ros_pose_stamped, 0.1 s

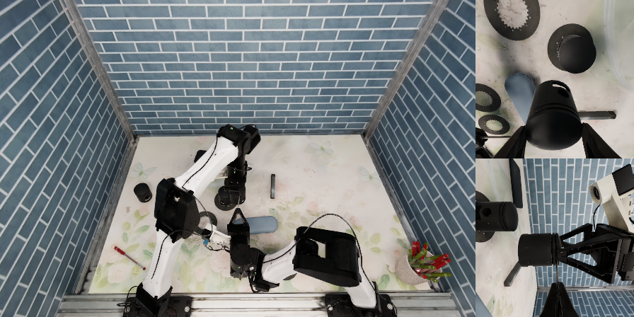R 254 59 146, 100 2 0, 0 3 100, 2. L 343 63 161, 0 -1 -100, 99 -11 0, 56. Camera -130 62 889, 64 0 -77, -1 -100 0
right_pose: {position: {x: 0.2544, y: 0.0589, z: 0.1464}, orientation: {x: 0.488, y: 0.512, z: 0.498, w: 0.502}}
right_gripper: {position: 0.0019}
left_pose: {position: {x: 0.3435, y: 0.0632, z: 0.1611}, orientation: {x: 0.745, y: 0.667, z: -0.006, w: 0.003}}
left_gripper: {position: 0.0563}

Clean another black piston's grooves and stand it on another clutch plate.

right_pose: {position: {x: 0.2544, y: 0.0586, z: 0.1464}, orientation: {x: 0.488, y: 0.511, z: 0.497, w: 0.503}}
right_gripper: {position: 0.0000}
left_pose: {position: {x: 0.3404, y: 0.0676, z: 0.1621}, orientation: {x: 0.748, y: 0.663, z: -0.003, w: -0.005}}
left_gripper: {position: 0.0158}
